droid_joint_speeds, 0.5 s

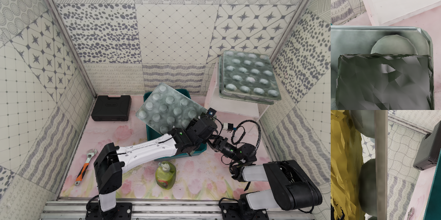R joints 9 82 11 83 -47 77, 282 -137 207, 56 82 12, 35 -10 -93, 4. L joints -64 105 93 -24 -32 -8, 309 -117 255, 77 -38 -51, -53 -83 -18, 51. Camera -119 55 884, 64 0 -77, 0 -100 0

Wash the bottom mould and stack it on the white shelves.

[0.01, -0.01, 0.00, -0.02, 0.00, 0.00, 1.00, 0.19, 0.17, 0.35, -0.13, 0.16, 0.12, 0.50]
